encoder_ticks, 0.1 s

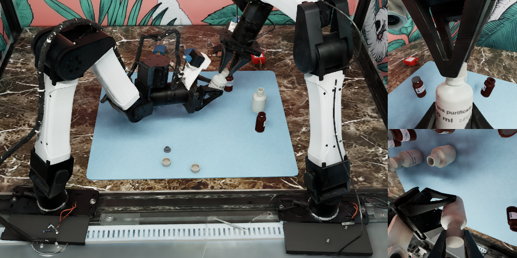R joints 23 113 105 -83 -26 18, 312 -85 160, -20 40 -90, 4 -91 -41, 22. L joints -42 108 37 59 20 4, 299 -58 107, 42 -88 -20, -90 -44 2, 38. Camera -576 -33 862, 69 2 -72, 3 -100 0
2308,3338,3243,1105,1756,2257,22,1571,3282,2474,2717,2277,2091,38

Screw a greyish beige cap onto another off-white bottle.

2308,3339,3241,1105,1760,2422,0,1570,3278,2469,2728,2278,2091,0
